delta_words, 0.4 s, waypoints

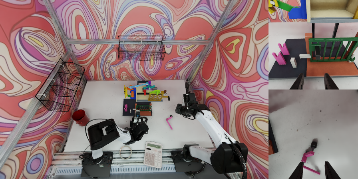R 346 748 411, -4 89 45, 94 19 -29, 34. L 29 802 397, 3 27 96, 100 0 -3, 32. Camera 890, 1 77 64, 100 -1 0

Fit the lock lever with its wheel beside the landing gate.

R left 28 down 62 near 23 tipaway 7 cw 32 tipleft 13 open 1 L left 136 up 57 away 7 tipnear 22 cw 3 tipright 4 open 1
